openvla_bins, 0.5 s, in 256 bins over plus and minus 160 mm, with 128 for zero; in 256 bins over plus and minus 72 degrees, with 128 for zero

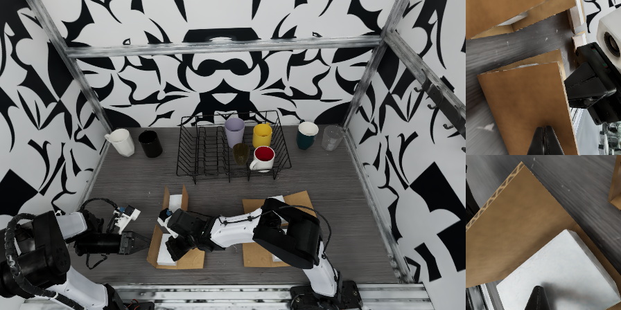R -209 305 814, -66 44 61, 53 -31 79, 0. L -271 286 794, 89 16 43, 46 -33 -83, 0. Camera 868, -3 -62 -78

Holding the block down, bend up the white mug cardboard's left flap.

114 106 106 131 120 134 0 117 128 129 128 128 128 0
